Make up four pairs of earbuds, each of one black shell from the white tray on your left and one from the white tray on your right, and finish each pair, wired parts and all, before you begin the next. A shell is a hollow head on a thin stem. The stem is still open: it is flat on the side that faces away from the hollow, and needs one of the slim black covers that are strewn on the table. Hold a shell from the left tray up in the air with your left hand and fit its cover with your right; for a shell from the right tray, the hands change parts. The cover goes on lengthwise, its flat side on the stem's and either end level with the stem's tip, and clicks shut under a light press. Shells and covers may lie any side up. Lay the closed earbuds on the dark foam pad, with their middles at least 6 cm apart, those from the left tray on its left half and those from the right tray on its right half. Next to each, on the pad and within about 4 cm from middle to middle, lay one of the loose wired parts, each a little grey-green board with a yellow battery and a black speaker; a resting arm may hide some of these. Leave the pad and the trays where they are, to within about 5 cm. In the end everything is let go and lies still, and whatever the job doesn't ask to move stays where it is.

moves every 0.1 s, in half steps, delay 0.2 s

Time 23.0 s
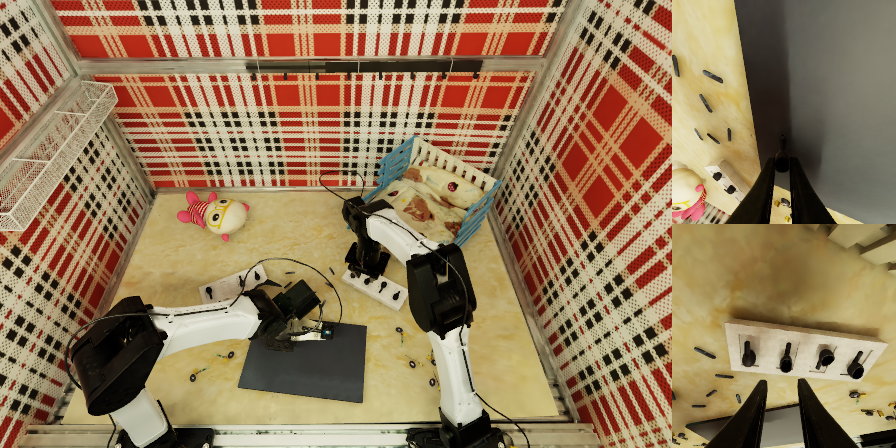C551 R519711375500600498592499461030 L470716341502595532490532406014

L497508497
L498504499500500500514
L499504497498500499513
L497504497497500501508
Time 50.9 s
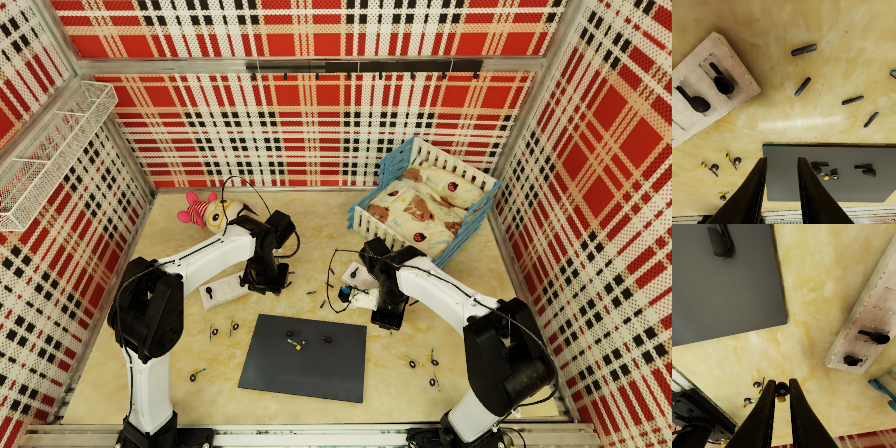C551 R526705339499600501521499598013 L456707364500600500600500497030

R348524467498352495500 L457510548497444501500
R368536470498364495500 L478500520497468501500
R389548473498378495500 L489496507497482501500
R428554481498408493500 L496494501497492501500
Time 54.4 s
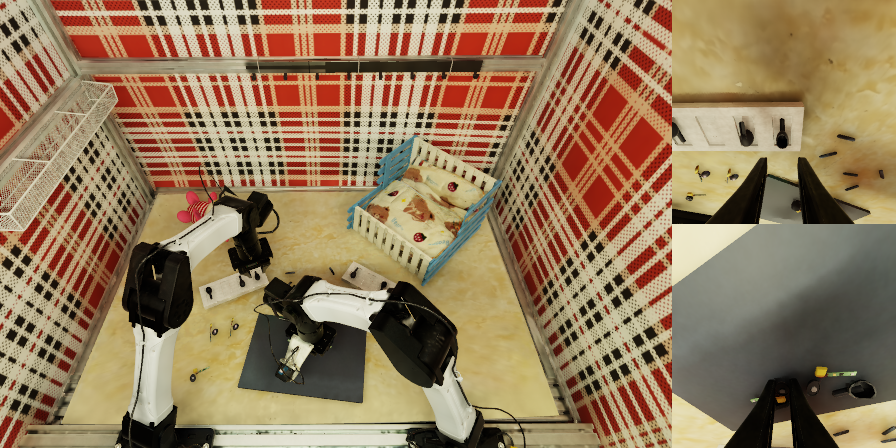C551 R486720330502600499414502551013 L445710378500600498591501541030

R494500504501500503514
R494500504501500504509
R492500506502500505505
R487500508504500508500
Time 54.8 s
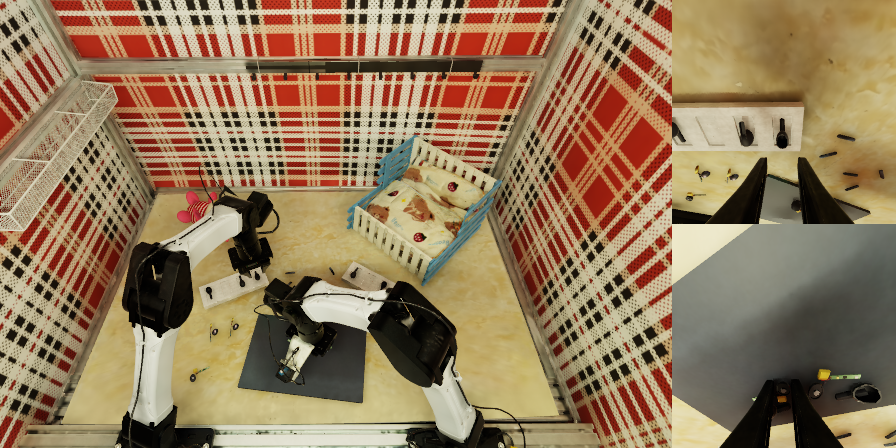C551 R487720330503600498414504551020 L445710378500600498591501541030

R486500510504500508500
R489500507502500505500
R489500507502500505500
R489498507502500505500
R489494507502500505500
R488470509502500505500
R487446508504500508500
R486420514504506508500
R494400517502512505500
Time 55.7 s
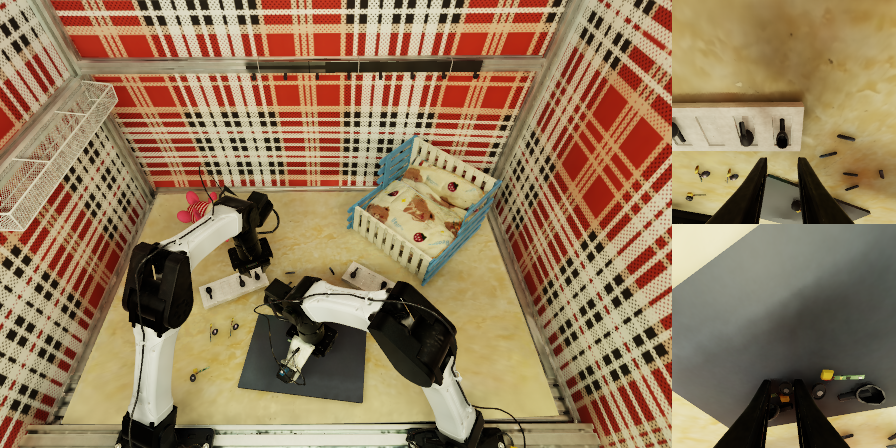C551 R487720330503600498414504551022 L445710378500600498591501541030

R507408534501536503500
R520426550499560502500
R537450581498598499500
R542468602496624499500
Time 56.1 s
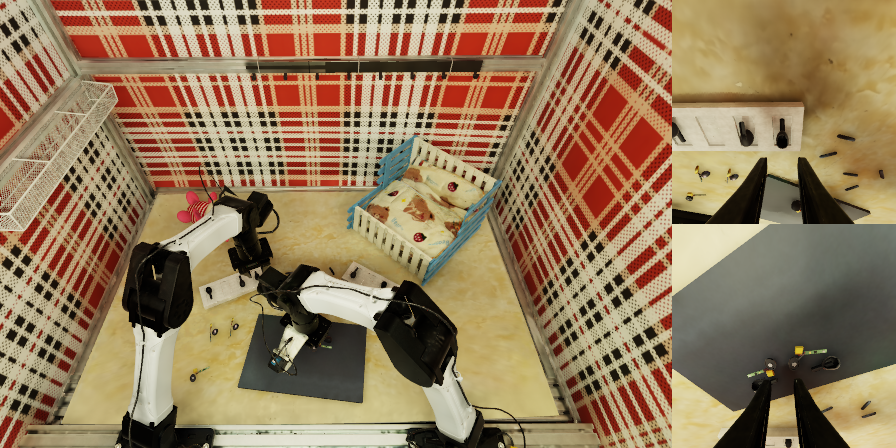C551 R484711334500600501417500556022 L445710378500600498591501541030

R541482617496644499500
R541494617494654498500
R541502612492656497500
R537504609494654498500
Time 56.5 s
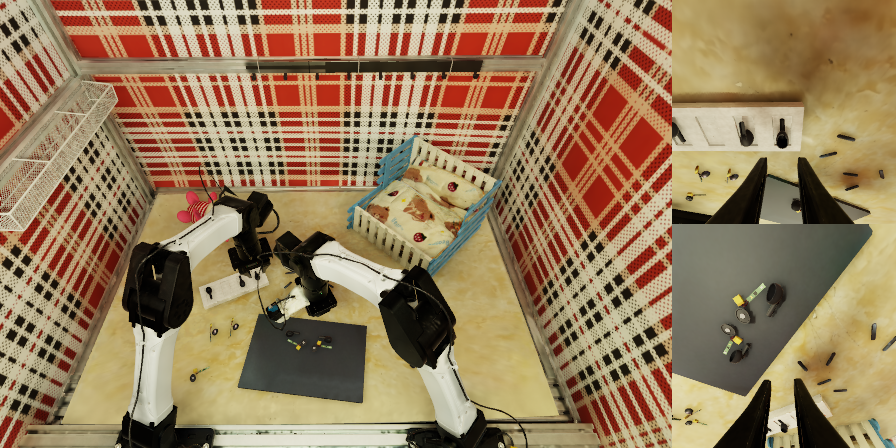C551 R488708352499600502462498592022 L445710378500600498591501541030

R534516589494634498500
R530528566494614498500
R521528535494580498500
R514522520496554499500
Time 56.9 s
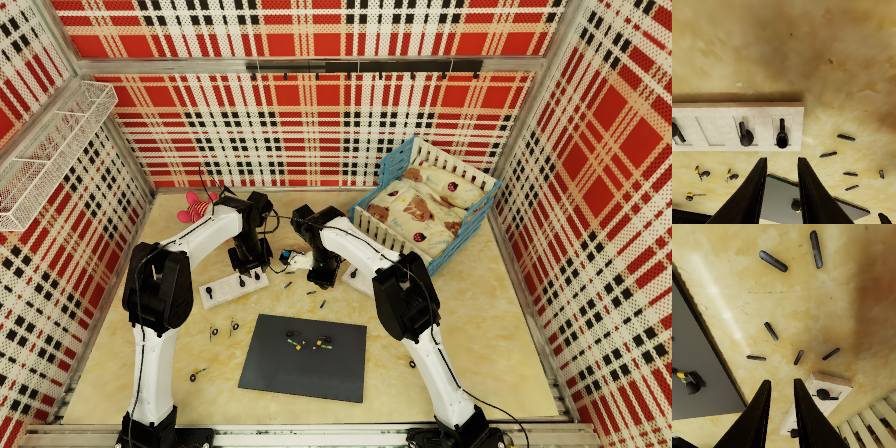C551 R493712371500600502531499595022 L445710378500600498591501541030

R504506508497532501500
R499496508501520503500
R497492508501512503500
R497492508501508503500
